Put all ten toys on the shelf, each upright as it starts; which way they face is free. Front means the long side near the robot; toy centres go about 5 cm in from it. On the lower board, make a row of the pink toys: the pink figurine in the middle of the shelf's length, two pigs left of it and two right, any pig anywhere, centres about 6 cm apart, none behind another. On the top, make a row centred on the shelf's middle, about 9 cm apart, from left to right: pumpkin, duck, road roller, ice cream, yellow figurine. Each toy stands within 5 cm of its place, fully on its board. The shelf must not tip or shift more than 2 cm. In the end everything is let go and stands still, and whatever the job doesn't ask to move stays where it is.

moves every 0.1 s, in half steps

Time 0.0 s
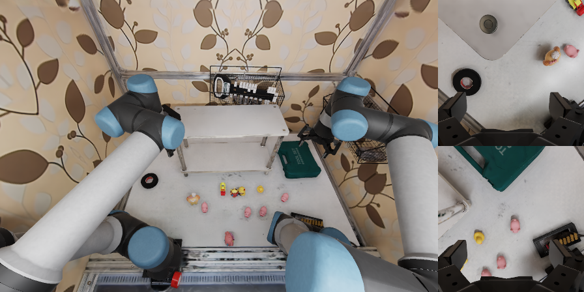C549 R596642367498600500576501434085 L446642369500600499573499431085

R488502500500492500500
R457510499502472500500
R416520496502442500500
R376530485504416499500
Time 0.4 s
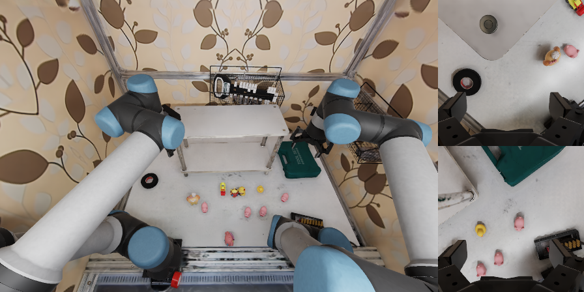C549 R586644367499600501589502454085 L446642369500600499573499431085

R351536471504398497500
R342538454506392497500
R350538443504392497500
R369536435504402499500
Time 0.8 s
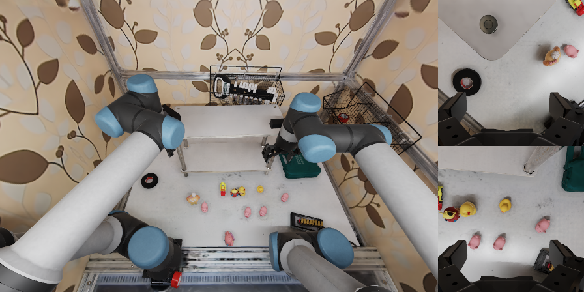C549 R559650359499600504598501519085 L446642369500600499573499431085

R398530438502420500500
R436520456502450500500
R472512478500478500500
R493506493
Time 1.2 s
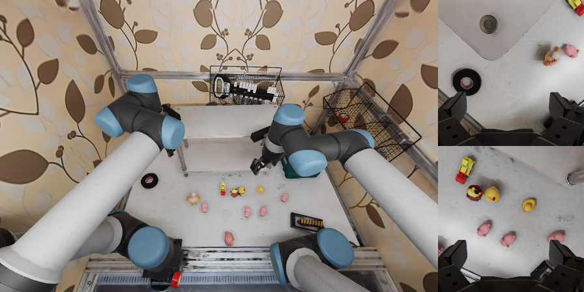C549 R548652353498600505588500547085 L446642369500600499573499431085

R499506496
R499504496
R501504496
R501504496
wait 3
R491504506500494500500
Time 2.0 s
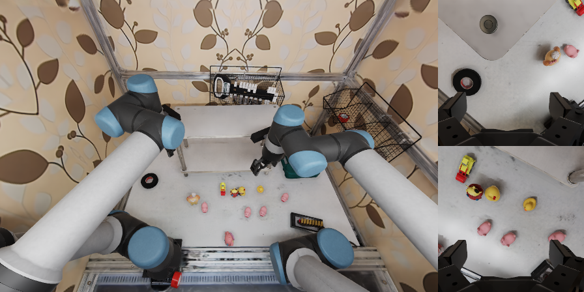C549 R548653352497600504588500547085 L446642369500600499573499431085

R461516521502480502500
R419532538503460504500
R374552548503442508500
R337572546504428510500
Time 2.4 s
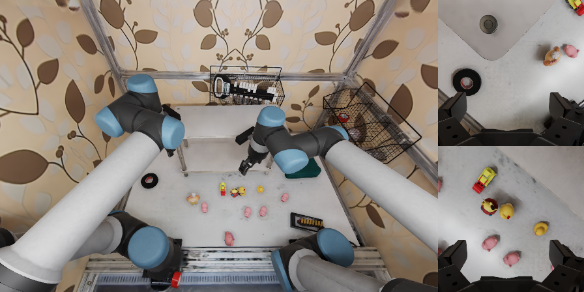C549 R531660359493600505572502569085 L446642369500600499573499431085

R306592529506420511500
R290610504508414511500
R288620474508416511500
R305622450506420511500
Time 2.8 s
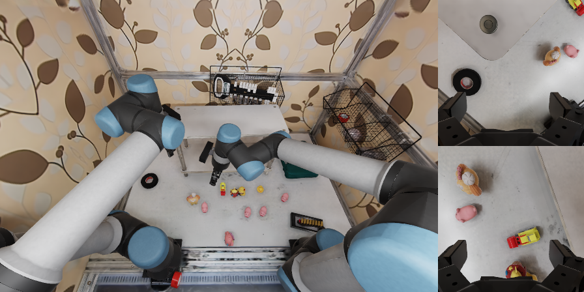C549 R494680358484599503527502596085 L446642369500600499573499431085

R331614436504430510500
R371594437503446508500
R419560455503466506500
R464526480503486504500
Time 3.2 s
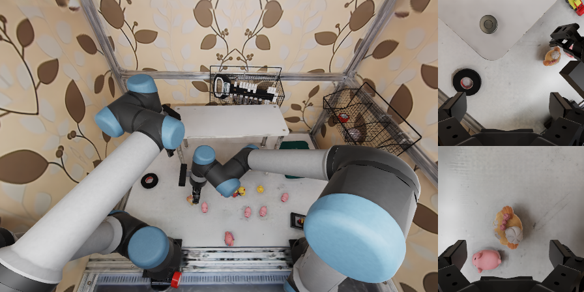C549 R473696348480598499496500600085 L446642369500600499573499431085

R489504498
hold
hold
hold
L484490499
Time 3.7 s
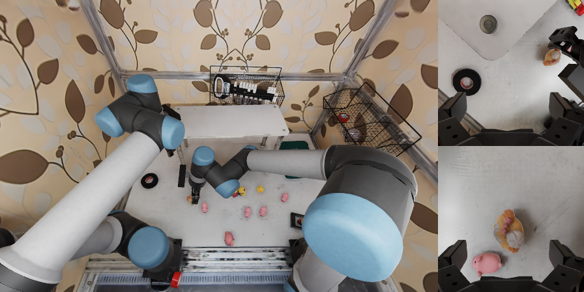C549 R472696348479598499495500600085 L446641369500600499573499431085

L467478498
L438458496
L422446495
L408438496
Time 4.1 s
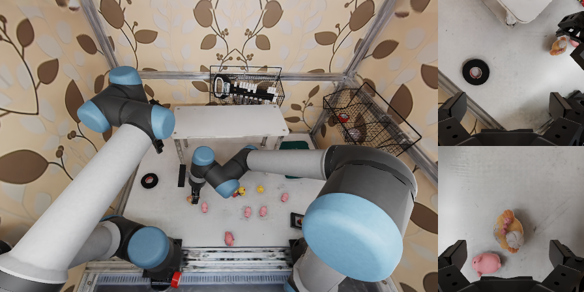C549 R472696348479598499495500600085 L435634368500600499572499431085

L408440496
L408440498
L410440495
L410440495
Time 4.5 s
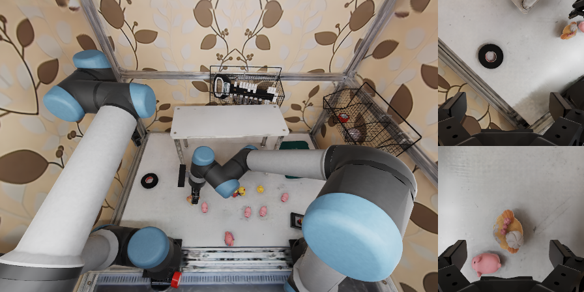C549 R472696348479598499495500600085 L418623367500600499572499431085

L410440495
L408440498
L410440495
L443462498
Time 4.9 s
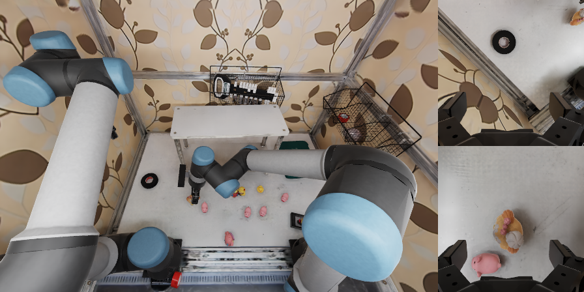C549 R472696348479598499495500600085 L403612366500600499573499431085

L475484498
hold
hold
hold
R498510500500498500483
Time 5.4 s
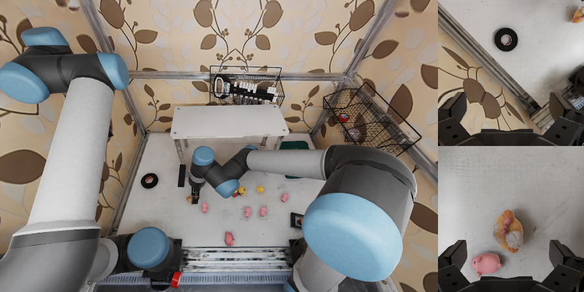C549 R472696348479598499495500600084 L401611366500600499573499431085

R496518501500498500483
R496522499500496500485
R498520498
R498520498
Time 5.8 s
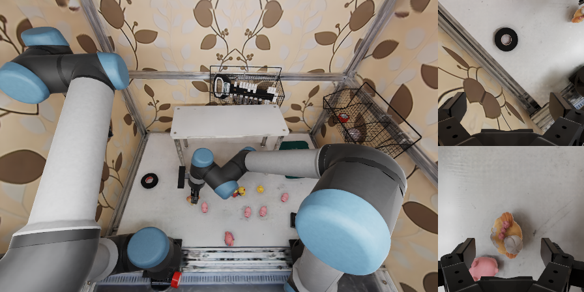C549 R471699348479598499493499600068 L401611366500600499573499431085

R498520498
R499518496
R499516496
R501516496
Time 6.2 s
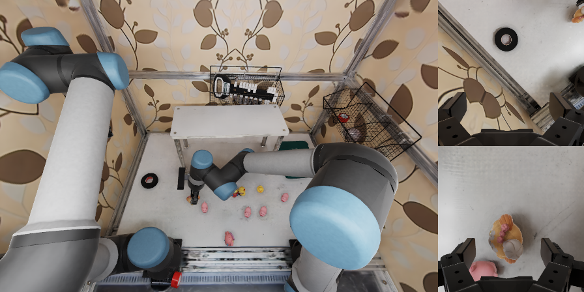C549 R471702348479598499493499600068 L401611366500600499573499431085

R501516496
R501514496
R502512498
R502512498
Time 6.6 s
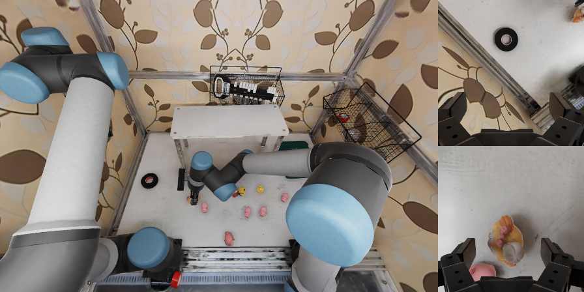C549 R470704348479598499493499600068 L401611366500600499573499431085

R502510498
R501510496
R503508495
R503508495
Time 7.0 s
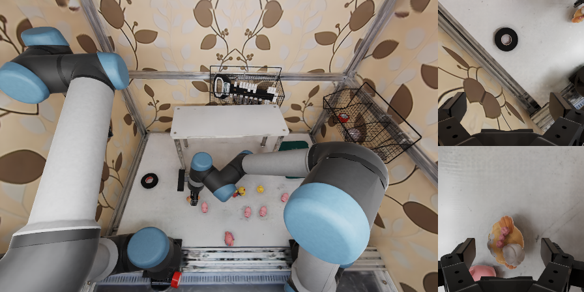C549 R470705348479598499493499600068 L401611366500600499573499431085

R504508497
R502510498
R502510498
R502510498
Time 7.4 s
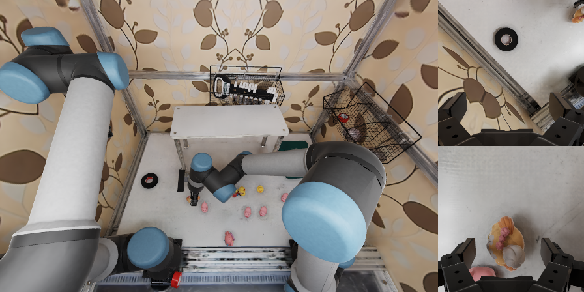C549 R470706348479598499493499600068 L401611366500600499573499431085

R504508497
R504508497
R504508497
R502508498
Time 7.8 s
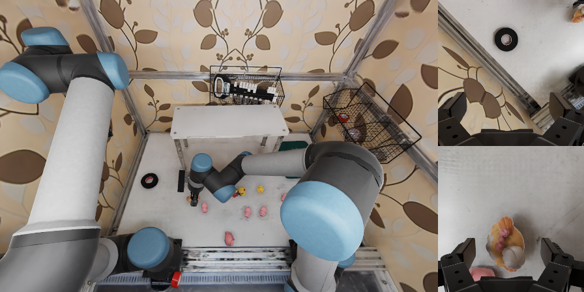C549 R470707348479598499493499600068 L401611366500600499573499431085

R502508498
R502506498
R504504497
R504502497
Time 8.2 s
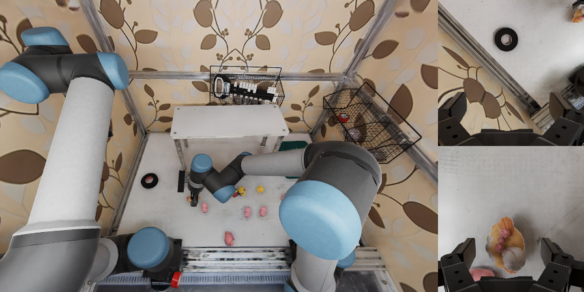C549 R470708348479598499493499600068 L401611366500600499573499431085

R504502497
hold
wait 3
R500500500500500500460
R500500500500498500460
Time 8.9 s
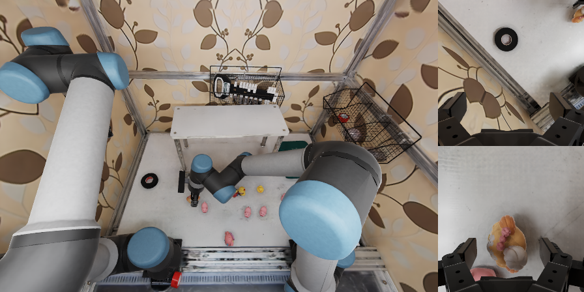C549 R470708348479598499493500600066 L401611366500600499573499431085

R500498500500500500460
R500498500500500500460
R500496500500500500462
R500498500500500500461
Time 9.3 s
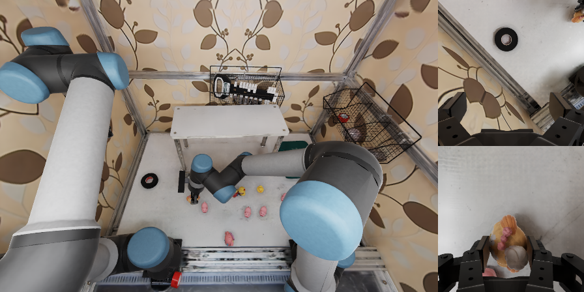C549 R470708348479598499493500600039 L401611366500600499573499431085

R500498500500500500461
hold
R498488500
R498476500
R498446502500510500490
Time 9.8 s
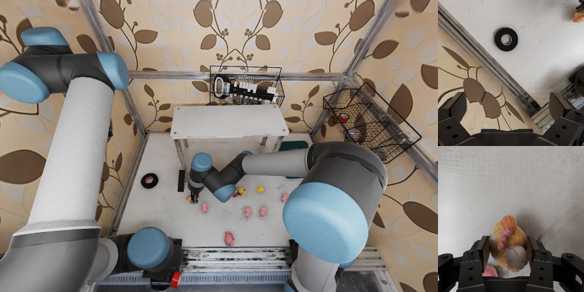C549 R470705348479598499494500600039 L401611366500600499573499431085

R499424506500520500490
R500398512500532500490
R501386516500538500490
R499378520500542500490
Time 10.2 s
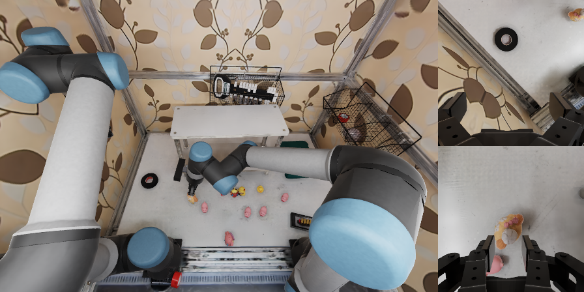C549 R471687350480598502514501599024 L401611366500600499573499431085

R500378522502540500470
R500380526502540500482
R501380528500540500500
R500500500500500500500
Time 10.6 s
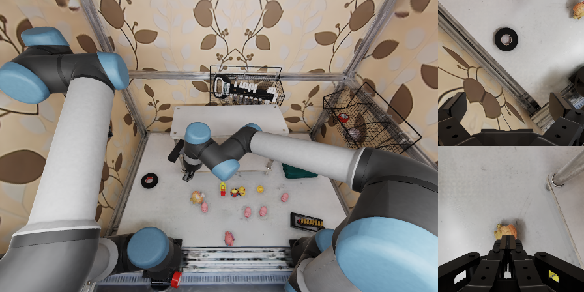C549 R471668354481598507536500593001 L401611366500600499573499431085

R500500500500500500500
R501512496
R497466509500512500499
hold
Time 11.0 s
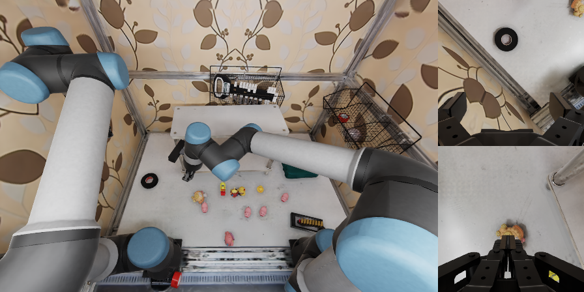C549 R471668354481598507536500593001 L401611366500600499573499431085

hold
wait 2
R500500500500500500540
R500500500500500500540
R500498500500500500540
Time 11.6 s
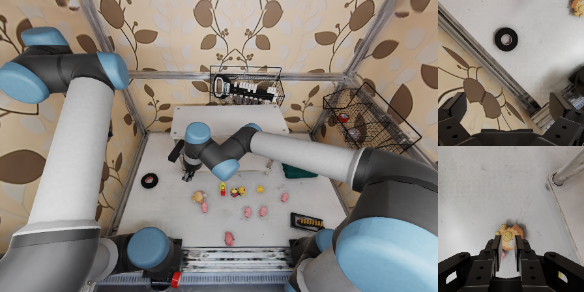C549 R471668354481598507536500593021 L401611366500600499573499431085

R500498500500500500540
R500498500500500500540
R500500500500500500532
R500500500500500500520
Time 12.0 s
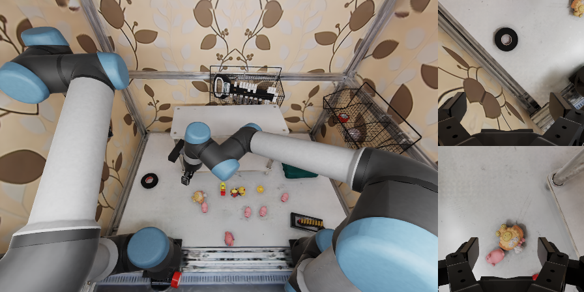C549 R471668354481598507536500593066 L401611366500600499573499431085

R500500500500500500509
hold
hold
R500506500502502500500
R498522498504508499500
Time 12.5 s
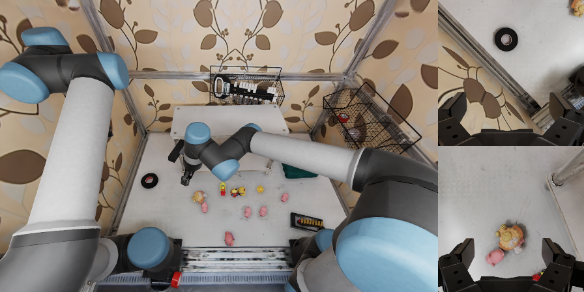C549 R471668354481598508537500593070 L401611366500600499573499431085

R499544496506518501500
R501568492508530501500
R506584487511538502500
R511594480513544504500
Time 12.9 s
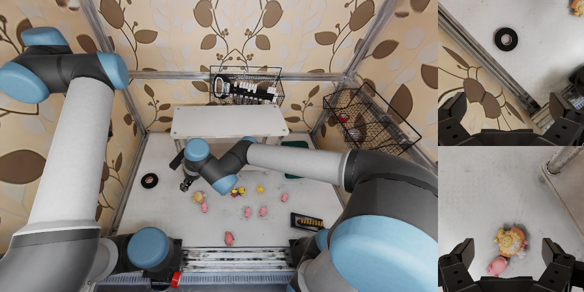C549 R471680352482597517554495584070 L401611366500600499573499431085

R518598473515548507500
R523594468516550511500
R530588464517552513500
R538578461515550516500
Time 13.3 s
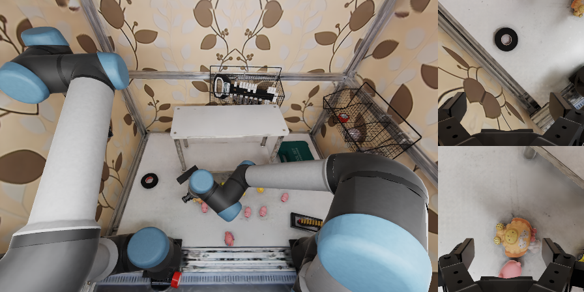C549 R475696347483593533578492562070 L401611366500600499573499431085

R542566460515548518500
R542552462513542518500
R539538469511534516500
R532528474508526513500
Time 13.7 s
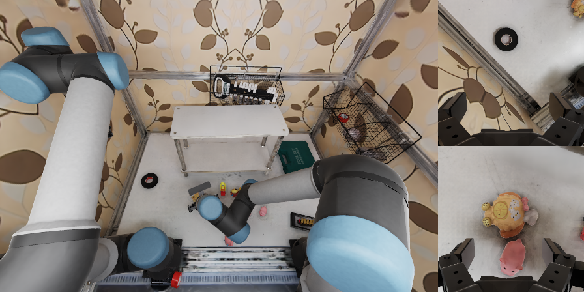C549 R482705341483588545592498539070 L401611366500600499573499431085

R522518484506516509500
R511510492503508504500
R504504497
R502504498
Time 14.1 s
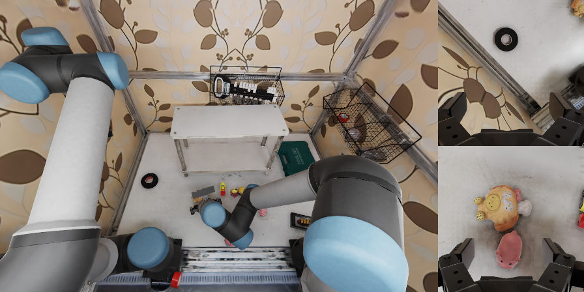C549 R484706339483586547594500534070 L401611366500600499573499431085

hold
hold
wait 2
R502508500500500500490
R502514500500500500490
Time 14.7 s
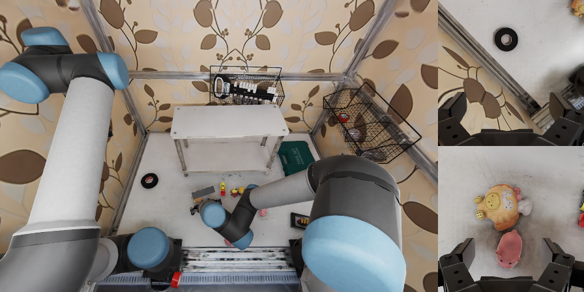C549 R484707339483586547594500534065 L401611366500600499573499431085

R502514500500500500491
R500514502
R500512502
R500514502
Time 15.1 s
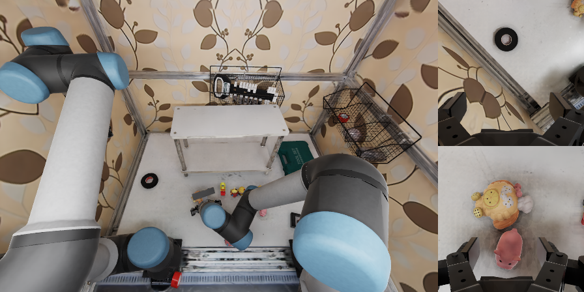C549 R484710339483586547594500534060 L401611366500600499573499431085

R500510502
R500510502
R501510504
R501510504
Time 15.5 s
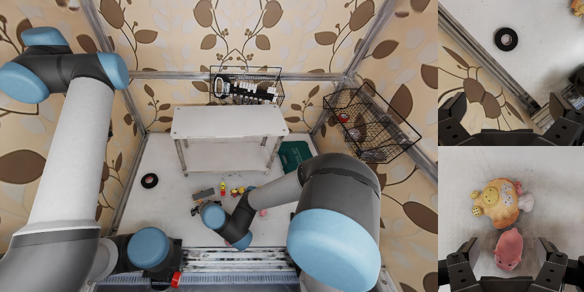C549 R484711340483586547594500534060 L401611366500600499573499431085

R501508504
R500506502
R500506502
R500506502
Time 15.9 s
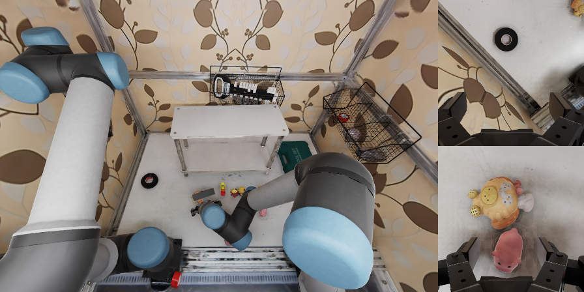C549 R484713340483586547594500534060 L401611366500600499573499431085

R498506502
R498506502
R498506502
R498504502
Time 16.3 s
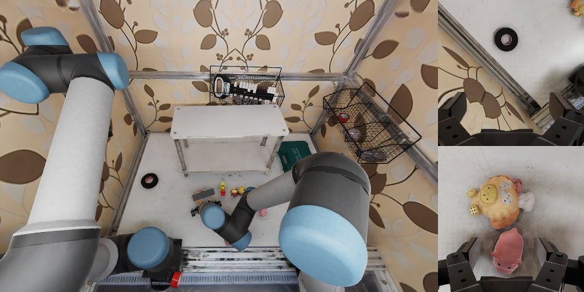C549 R484714340483586547594499534060 L401611366500600499573499431085

R499504504
R499504504
R499504504
R498504502
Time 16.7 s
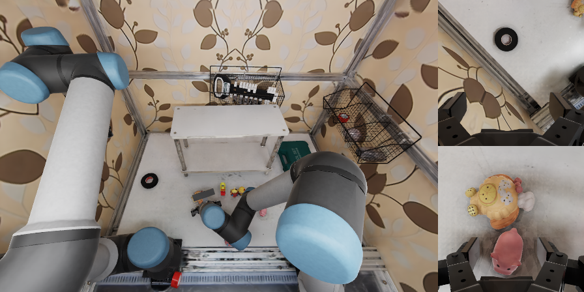C549 R484714340483586547594499534060 L401611366500600499573499431085

R498504502
R498504502
hold
hold
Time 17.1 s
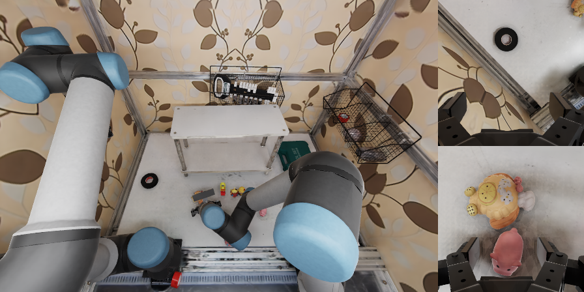C549 R484715340483586547594499534060 L401611366500600499573499431085

hold
hold
R498498502500500500460
R498498502500500500460
R498498500500500500460
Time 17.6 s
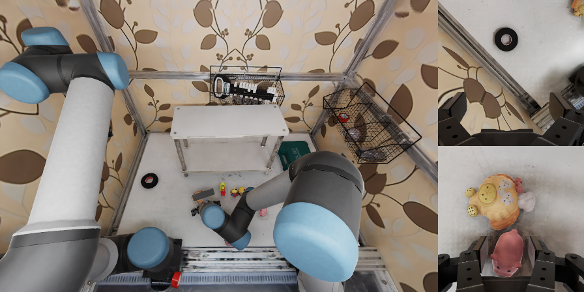C549 R484715341483587547594499534036 L401611366500600499573499431085

R500498500500500500460
R500498500500500500471
R500498500500500500476
R500498500500500500477
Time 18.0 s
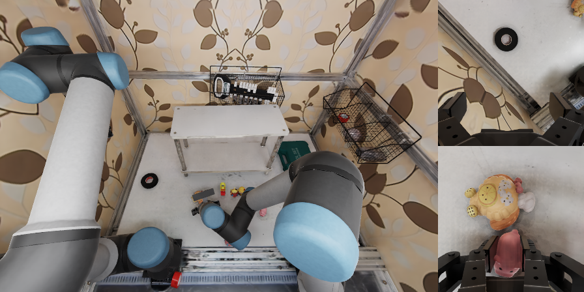C549 R484715341483587547594499534023 L401611366500600499573499431085

R500498500500500500477
R500486500500500500477
R500476500
R501452516500502502490
R499438531502504502490
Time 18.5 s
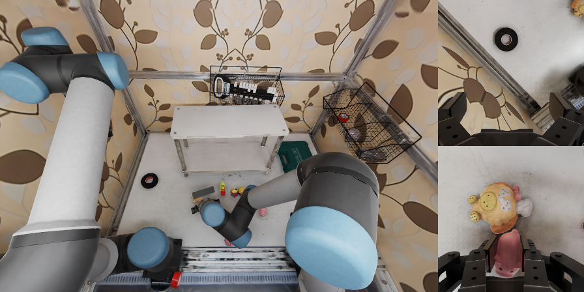C549 R484711341483587547594500534023 L401611366500600499573499431085

R500422559502508502490
R500420573504510501490
R501422589504510501490
R498426592504510501490
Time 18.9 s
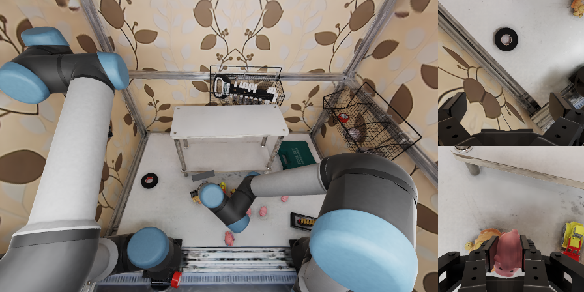C549 R484695356485585550596500528023 L401611366500600499573499431085

R495436586504510501490
R491442579504508501490
R496468545
R499486520
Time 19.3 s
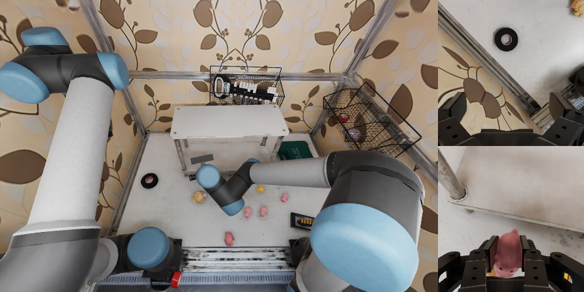C549 R483687368487584553597500524023 L401611366500600499573499431085

hold
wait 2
R496512535498510500490
R490540609494528499490
R493570674492546499490
